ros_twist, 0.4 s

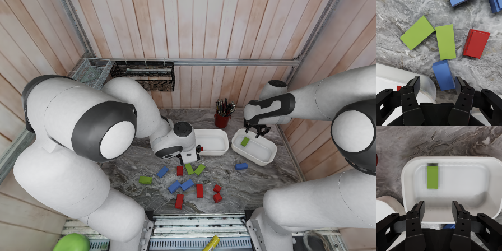R 413 -302 150, -1 0 -100, -60 -80 0, 44. L 322 47 77, 21 -8 -97, -19 97 -12, 56. Camera -125 58 879, 63 -1 -77, -1 -100 0

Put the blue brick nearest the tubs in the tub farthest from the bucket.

right_twist: {linear: {x: 0.000, y: 0.000, z: 0.000}, angular: {x: 0.00, y: 0.00, z: 0.00}}
right_gripper: {position: 0.044}
left_twist: {linear: {x: -0.004, y: 0.003, z: -0.049}, angular: {x: 0.02, y: -0.02, z: -0.02}}
left_gripper: {position: 0.056}
